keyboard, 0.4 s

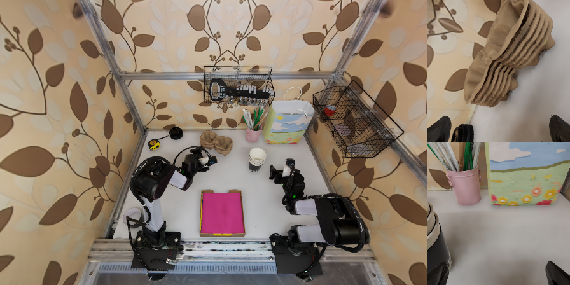R 347 792 504, 3 26 96, 100 2 -4, 92. L -62 807 601, 38 30 87, 36 83 -44, 92. Camera 899, -1 76 65, 100 1 0

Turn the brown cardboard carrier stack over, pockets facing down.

L> d6 f5 w5 i1 e2 j3
